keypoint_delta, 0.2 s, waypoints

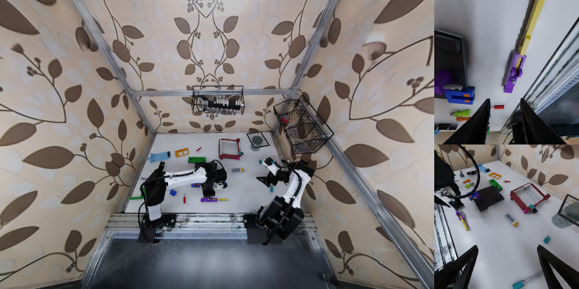R 246 682 355, -64 57 51, 61 -3 79, 95. L -79 811 279, -14 99 -8, 25 -4 -97, 46. Camera 896, -2 77 64, 100 2 0

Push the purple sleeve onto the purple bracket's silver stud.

R498502497496493499496500499 L558530477441493519471488515
